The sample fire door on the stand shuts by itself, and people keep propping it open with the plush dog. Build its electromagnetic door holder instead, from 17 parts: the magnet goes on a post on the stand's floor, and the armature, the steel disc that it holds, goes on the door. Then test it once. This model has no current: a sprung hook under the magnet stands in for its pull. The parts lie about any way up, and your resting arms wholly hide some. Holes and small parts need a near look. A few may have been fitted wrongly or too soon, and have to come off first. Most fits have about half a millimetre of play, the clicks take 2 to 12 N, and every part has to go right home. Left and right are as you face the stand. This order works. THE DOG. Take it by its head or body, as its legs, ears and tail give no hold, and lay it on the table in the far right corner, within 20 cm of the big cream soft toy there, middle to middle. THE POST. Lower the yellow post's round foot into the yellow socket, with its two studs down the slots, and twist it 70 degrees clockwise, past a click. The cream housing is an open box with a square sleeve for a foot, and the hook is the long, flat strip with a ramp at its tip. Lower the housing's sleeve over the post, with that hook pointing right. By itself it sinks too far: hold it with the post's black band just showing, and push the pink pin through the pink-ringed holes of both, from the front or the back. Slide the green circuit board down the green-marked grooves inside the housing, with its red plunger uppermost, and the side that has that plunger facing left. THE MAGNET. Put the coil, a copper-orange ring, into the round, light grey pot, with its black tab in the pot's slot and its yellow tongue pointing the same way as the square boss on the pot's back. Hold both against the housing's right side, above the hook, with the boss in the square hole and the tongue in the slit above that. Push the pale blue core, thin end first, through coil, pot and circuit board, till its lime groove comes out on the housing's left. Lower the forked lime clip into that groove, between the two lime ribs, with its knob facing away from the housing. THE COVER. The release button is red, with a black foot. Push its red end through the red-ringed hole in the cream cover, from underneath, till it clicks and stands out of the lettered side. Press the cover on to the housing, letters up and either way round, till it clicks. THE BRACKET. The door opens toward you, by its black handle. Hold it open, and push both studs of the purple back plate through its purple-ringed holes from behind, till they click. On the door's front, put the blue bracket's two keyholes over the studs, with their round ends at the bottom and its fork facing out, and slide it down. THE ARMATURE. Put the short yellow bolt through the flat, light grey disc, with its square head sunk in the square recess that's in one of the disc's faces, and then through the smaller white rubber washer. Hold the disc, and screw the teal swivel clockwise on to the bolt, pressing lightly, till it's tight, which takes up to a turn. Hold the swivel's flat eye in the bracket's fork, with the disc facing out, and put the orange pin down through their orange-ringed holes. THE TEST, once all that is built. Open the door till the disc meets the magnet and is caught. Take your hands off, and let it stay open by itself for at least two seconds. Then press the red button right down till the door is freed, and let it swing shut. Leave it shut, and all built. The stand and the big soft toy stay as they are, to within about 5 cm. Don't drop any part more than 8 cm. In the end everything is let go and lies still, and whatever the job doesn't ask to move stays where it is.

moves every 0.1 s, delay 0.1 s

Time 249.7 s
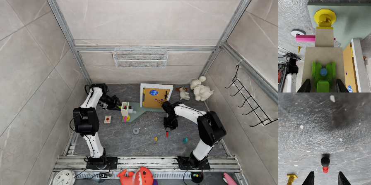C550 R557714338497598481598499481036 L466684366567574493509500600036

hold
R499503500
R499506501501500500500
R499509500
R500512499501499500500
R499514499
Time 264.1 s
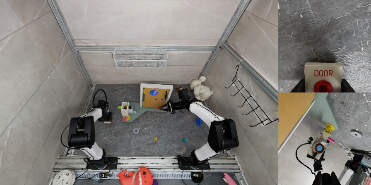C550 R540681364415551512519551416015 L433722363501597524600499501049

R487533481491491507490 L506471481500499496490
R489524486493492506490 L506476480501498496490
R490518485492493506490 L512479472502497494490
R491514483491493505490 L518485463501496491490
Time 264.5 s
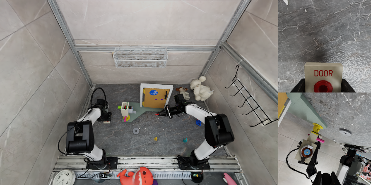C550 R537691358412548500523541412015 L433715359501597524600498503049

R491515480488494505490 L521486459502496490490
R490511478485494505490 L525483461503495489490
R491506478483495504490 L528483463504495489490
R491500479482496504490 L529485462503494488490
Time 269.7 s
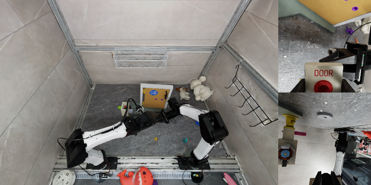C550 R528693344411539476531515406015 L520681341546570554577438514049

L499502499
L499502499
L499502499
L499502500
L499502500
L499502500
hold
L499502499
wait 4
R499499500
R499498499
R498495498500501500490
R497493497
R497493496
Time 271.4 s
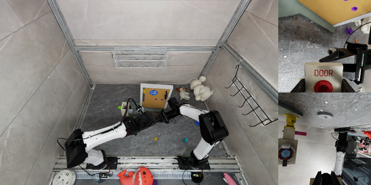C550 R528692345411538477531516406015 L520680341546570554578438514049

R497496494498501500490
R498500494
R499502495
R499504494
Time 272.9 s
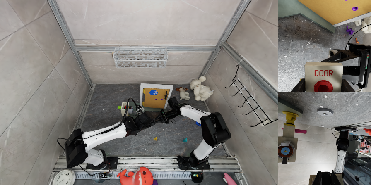C550 R527691343410538478530515406015 L520681341546571554578439514049

R499501500501500501490
hold
hold
hold
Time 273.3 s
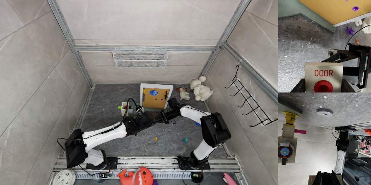C550 R527691343410538478529515406015 L520681341546571554578439514049

hold
hold
hold
R499499499
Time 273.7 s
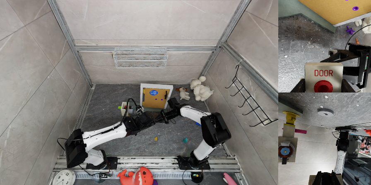C550 R527691343410538478529516406015 L520681341546571554578439514049

R498499499
R498498498
R498498499
R498498499
R498498499
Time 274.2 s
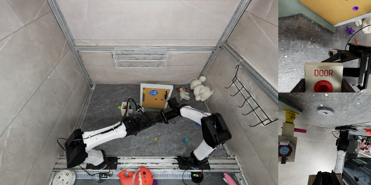C550 R526690343410538478530516406015 L520681341546571554578439514049

hold
hold
hold
hold
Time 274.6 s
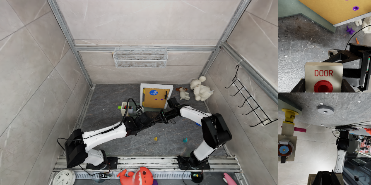C550 R526690343410537478530516406015 L520681341546571554578439514049

hold
R498498499
R496495498
R494491497
R492489496
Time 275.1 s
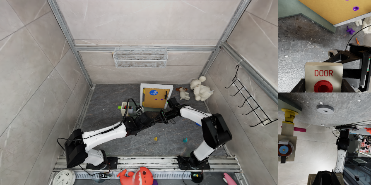C550 R526689342410537478529515406015 L520681341546571554578439514049

R491487495
R491487495 L502501500
R494492497 L502501500
R497496499 L502501501
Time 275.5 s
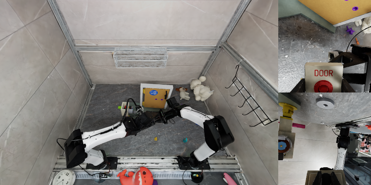C550 R523686341410537478529516406015 L520680340546571554578439514049

L502501501
hold
L502501500
hold
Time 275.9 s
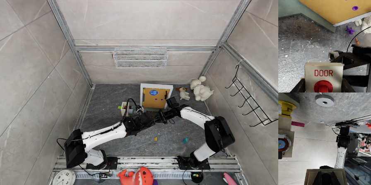C550 R523685340410537478530515406015 L520681340546571554578439514050

hold
hold
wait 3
R500500501500500500520
R499500501500500500520
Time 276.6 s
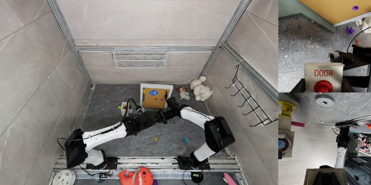C550 R523685340410537478530515406016 L520681340546571554578439514050

R499500501500500500517
hold
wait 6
R508501500499499501500
R517503499498498502500
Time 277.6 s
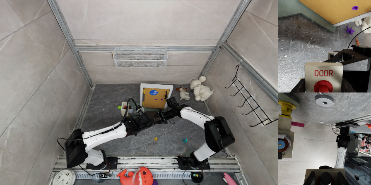C550 R523685340410537478530515406033 L520681340546571554578439514050

R525503502498499502500
R529504503497499502500
R527504503497499502500 L487496500497504506490
R523504501497499501500 L475492501495508513490
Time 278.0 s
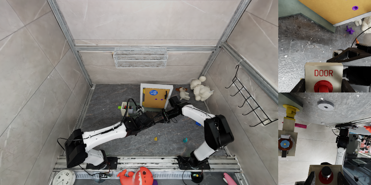C550 R529686343410538479529517406034 L520681340546571554578439514050

R520507500501498498509 L464483505493511517490
R519511500505497494509 L460475507492512519490
R517513500506497492505 L464480502492512517490
R519515502509496489500 L462486498491514519490
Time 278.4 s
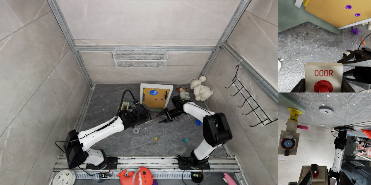C550 R534686345411541479532521407042 L512673346541577549585448511049

R522515504511496488500 L459493497489515522490
R522514505510496488500 L460494498489514521490
R524514506511496488500 L460490501490513519490
R524515506512495487500 L459489501490513519490
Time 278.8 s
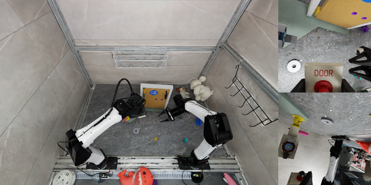C550 R538688347416551482537530412042 L502667350533585541592462506049

R523514505511496488500 L463490501491511517490
R524514507513496488500 L462491504491511517490
R525514508514496487500 L459492504490512518490
R523511507513496489500 L463494503491511516490
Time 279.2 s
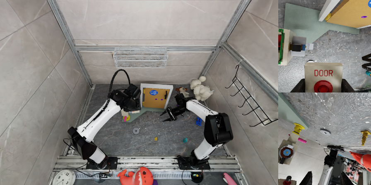C550 R543691350423562486544537418042 L493662356523591535597475500049

R523511507514496489500 L462496505492510517490
R523511507516495489500 L461498505493509518490
R523510507516496489500 L461497508494508518490
R526511507517495487500 L461501512495506517490
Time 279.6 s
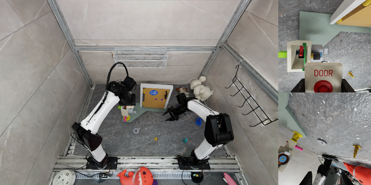C550 R548694353430571492551543425042 L484659362514594531599487494049

R528513507518495486500 L464505513496505515490
R523512504513496489500 L472506507496504512490
R525512505515496488500 L482513503497502508490
R525512506515496488500 L489515499499501505490
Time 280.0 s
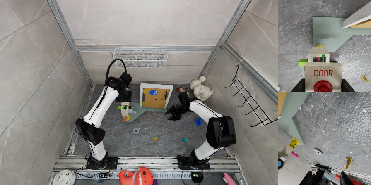C550 R554696356437578501559548435042 L476660368506595529599497490049

R523511505513496489500 L492515498499500503490
R522508506513497489500 L493511497
R520507506513497490500 L494502498502498501490
R519507505512498491500 L494501496
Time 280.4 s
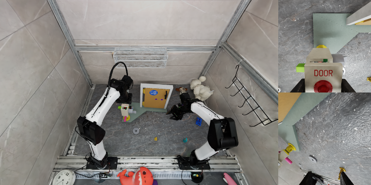C550 R558698358444583510566551444042 L476668369504597526599499490050

R516505503509498493500 L493498495
R515505503508499493500 L492496494
R515506502508499493500 L492493493
R516506502509499493500 L492492493
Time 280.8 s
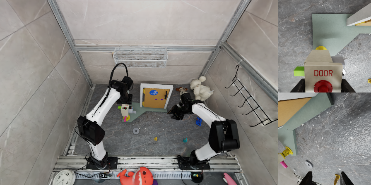C550 R561699360449584516570552450042 L476669370504596527599499490050

R517505503509499493500 L492492492
R515504503508499494500 L492493492
R512504501505499495500 L492494492
R510504499503500496500 L494497493
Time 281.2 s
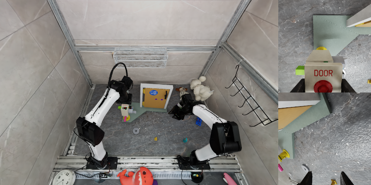C550 R563699361452585521572552455042 L475668369504596529599499490050

R509504498502500497500 L496501495
R508504498 L497503497
R508504497 L499503498
R506503497 L499503500
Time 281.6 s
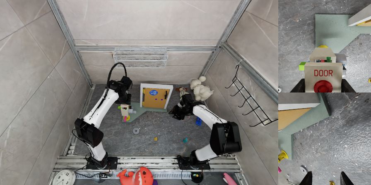C550 R564700361454586523574551456042 L474667368503596528600500491050

R504501499 L500502501
L500502501
hold
hold
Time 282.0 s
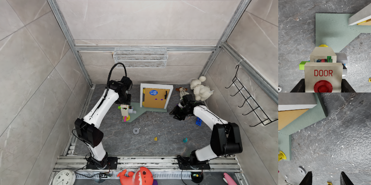C550 R565700361455586523574551456042 L474667368502596528600500491050

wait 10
R508503505506499496500 L501502501
R516506510513497491500 L501502502
R523508514520495487500 L501502502
R525506519524494484500 L501501502
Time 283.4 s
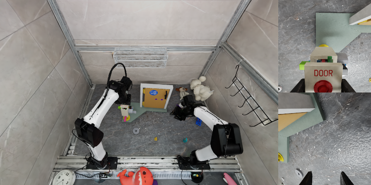C550 R568702361458587527577550459042 L474668368502596527600501491050

R526503523526493483500 L501500502
R526501526527493483500 L501499502
R526501527527493482500 L501499502
R526500527528493482500 L501499502
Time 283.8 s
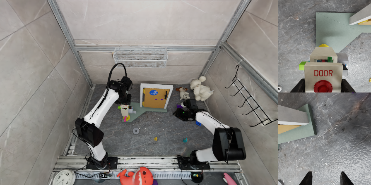C550 R575706364468585543585545474042 L474668368502596527600501491050

R526498527528493482500 L501499501
R526495528529493482500
R526493529530492482500
R525491529530492482500
